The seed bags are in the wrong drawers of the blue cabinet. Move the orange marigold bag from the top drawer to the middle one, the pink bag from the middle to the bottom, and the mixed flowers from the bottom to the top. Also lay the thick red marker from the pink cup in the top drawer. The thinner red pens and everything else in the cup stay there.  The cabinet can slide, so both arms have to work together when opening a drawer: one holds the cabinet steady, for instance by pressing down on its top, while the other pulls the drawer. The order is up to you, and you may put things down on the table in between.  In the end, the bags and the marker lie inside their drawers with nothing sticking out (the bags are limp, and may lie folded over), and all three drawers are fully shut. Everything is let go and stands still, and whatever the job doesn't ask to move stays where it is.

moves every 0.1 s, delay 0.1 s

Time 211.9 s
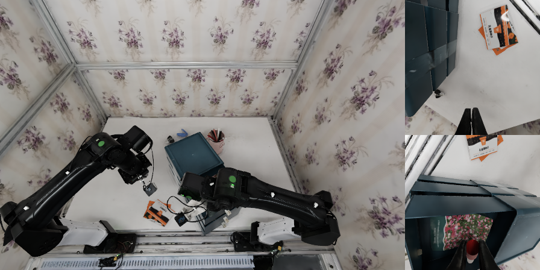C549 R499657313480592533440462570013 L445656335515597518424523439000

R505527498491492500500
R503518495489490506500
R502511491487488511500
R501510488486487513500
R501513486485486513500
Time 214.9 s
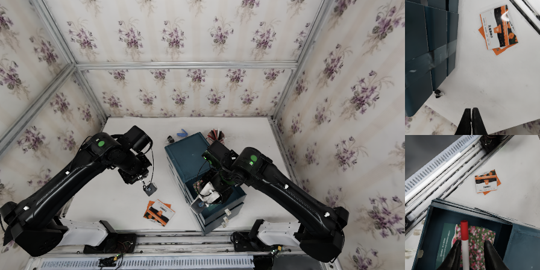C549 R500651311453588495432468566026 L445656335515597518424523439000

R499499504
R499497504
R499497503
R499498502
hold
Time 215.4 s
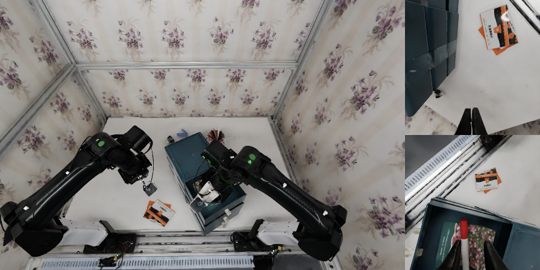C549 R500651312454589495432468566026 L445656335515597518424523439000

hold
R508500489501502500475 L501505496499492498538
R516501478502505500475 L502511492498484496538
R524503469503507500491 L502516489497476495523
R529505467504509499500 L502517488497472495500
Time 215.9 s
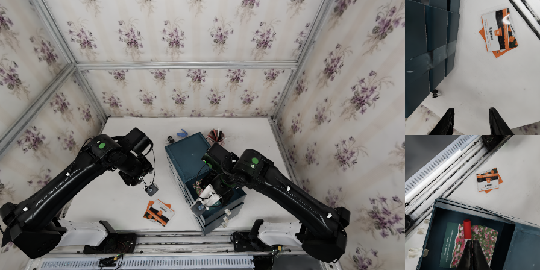C549 R502651308454589497433467566000 L446658333515597518429523433037

R529508471504512498500 L502516491497470494500
R528513474503515496500 L502516492498469494500
R526518481503518496500 L502516493498468494500
R524520487504520497500 L503516492498468494500
R520522497506523498500 L503516493498467494500
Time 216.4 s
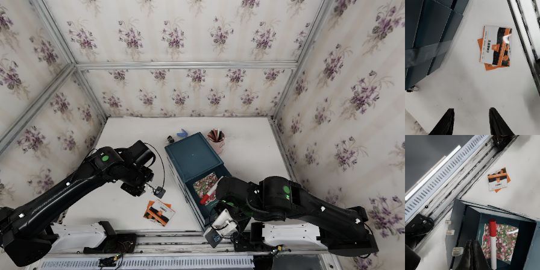C549 R512653293454589506437463568000 L446665327514597518455522413038

R517522503507524499500 L502517493499467494500
R511525514507524500500 L502517493499467493500
R507526521507523501500 L502516493499467493500
R504527526506520503500 L503515494499467493500
R500526526506516505500 L503516494499467493500
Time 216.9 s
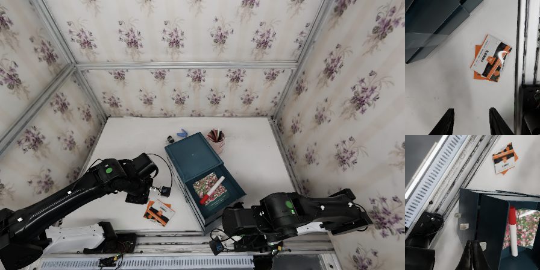C549 R519662293461590521450460577000 L447672322514597519490520403038

R493517524505510505500 L503517494499467494500
R488507521503505505500 L502517494499467494500
R482500521503501505500 L503516494499467493500
R481501520504497504500 L502516494499467493500
R477503523506495504500 L502516494500467493500
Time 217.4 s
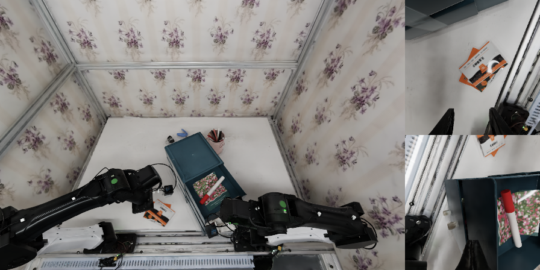C549 R518667302462587531465456583000 L448680317512597519525516405038

R474504528508494504500 L503516495500467493500
R471502534510495505500 L503516495500466494500
R469501537511495506500 L502516495500466494500
R467500538512495507500 L502516495500466494500
R467499539512495507500 L501517495500466494500
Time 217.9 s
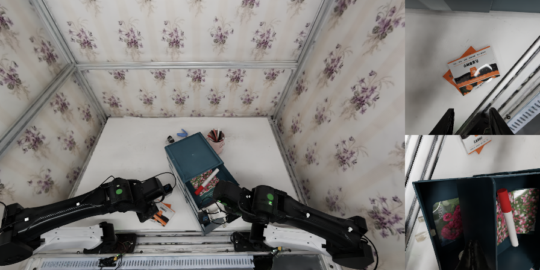C549 R512668314461584537467449580000 L449686313511597520558510419038

R468498537511495507500 L501516496500468494500
R471497534509495506500 L501514497500471494500
R475497528507495506500 L501511499501475495500
R481496519506495505500 L500507501502482497500
R484496515505496504500 L499506502502485498500
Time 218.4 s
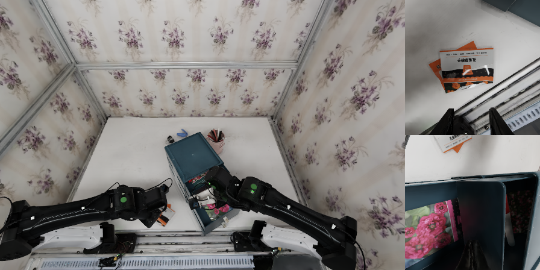C549 R504669326459580543468443576000 L450692309510597521581504441038

R486495514505496504500 L498507502502487499500
R486496515504497504500 L497508501502488500500
R486495514504497504500 L497507501502489500500
R488494513504498504500 L497507502502490500500
R489493513504498504500 L497507502502491501500
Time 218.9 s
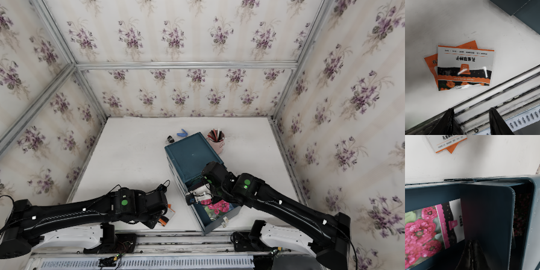C549 R501671330458580543467442575000 L451693308511597521588500452038

R489491514505498504500 L497507502502491501500
R490491513505498504500 L497507502502492501500
R491491510505499503500 L496506503503494502500
R493491508504499503500 L496505504503496502500
R494491507504499503500 L496504504503497502500
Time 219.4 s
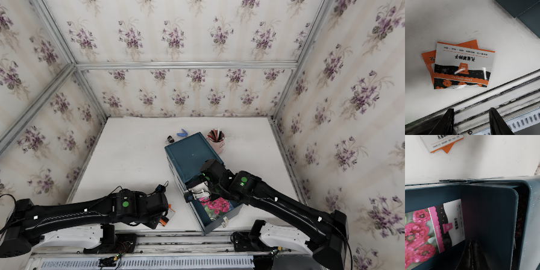C549 R499671333457580543466442574000 L451694307511597521591498458038

R494491506504499504500 L495504504503498503500
R494491506504499504500 L495504504503498503500
R495492506504499504500 L496503504503498502500
R496493505503499503500 L497502502
R497495503 L498500501
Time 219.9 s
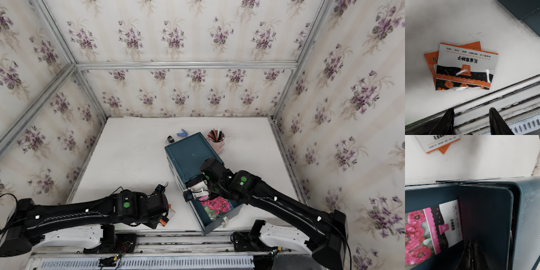C549 R498670334456578545467440573000 L451695308510597523592500460038

R498497500 L500499501
R499498499
hold
hold
hold
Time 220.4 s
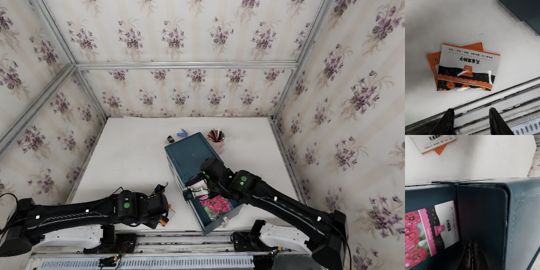C549 R497669335455577546467438572000 L450695308509597525592501461038

hold
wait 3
R500501501
R499501502
R499501502
R500502502
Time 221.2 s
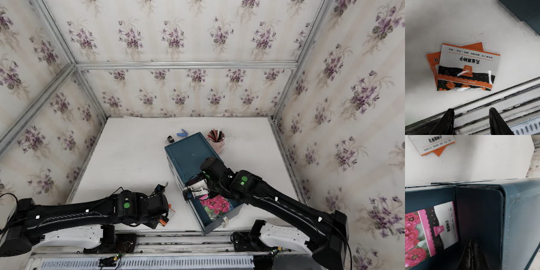C549 R497668335454576546468438571000 L450695308509597525592501461038

R500503502
R500504502
R500503502
R500503502
R501503502
R501502501
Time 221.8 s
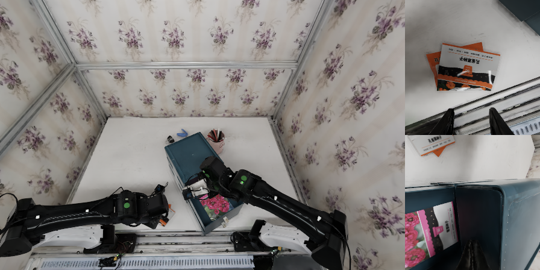C549 R497668335454576545468438571000 L450695308509597525592501461038

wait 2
R500501502
R499501503
R499501503
R499500503
R499498503
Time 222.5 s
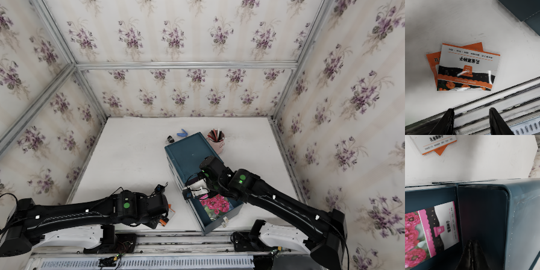C549 R497669335455577544467439572000 L450695308509597525592501461038

R499497503
R499497503
R499497503
R499497503
R499497502
R498498502
R498498502
R498498502
R498498501
R498498501
R499498501
R499498501
R499498501
R499498501
R499498501
R499498501
R499498501
R499498501
R499498501
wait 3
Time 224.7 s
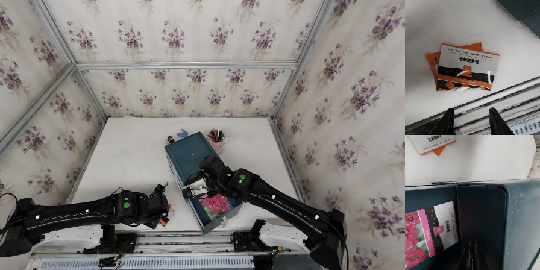C549 R496669336454577545467439572000 L451695308509597524592501461038

hold
R506497490499501500500 L509512501502501499500
R512493480 L518524503505501498500
R514493479499503500500 L518526503505501499500
R518499479492509501500 L517532507505500499500
R523510481485516499500 L519532512506498498500
R527517482480521498500 L517534512505498499500
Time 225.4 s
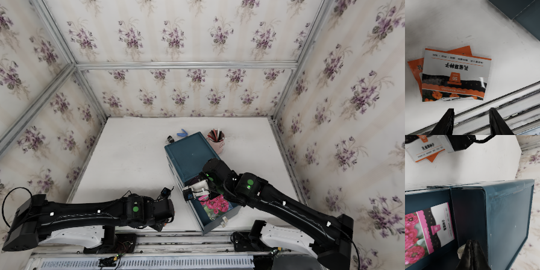C549 R497662333450571550475433570000 L456702308511596526591501458038

R528518479478523499500 L514533512504498499500
R529517479477524499536 L510527509503498498500
R530517478477525500536 L504524507503498498500
R530517478477526499523 L500517505503499499500
R531518477477526499500 L497512504503498500500
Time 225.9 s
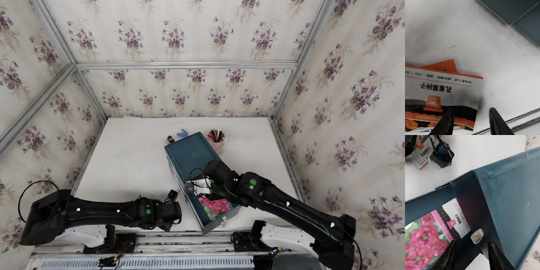C549 R502663330458577549500446584036 L461712310513595528591500458038

R531518477477526499500 L496508504502498501500
R532518477477526499500 L495508503502498502500
R532518476477526499500 L493508502502499503500
R531516476477526499500 L493508502502499503500
R531516476477526499500 L493507502501499502462
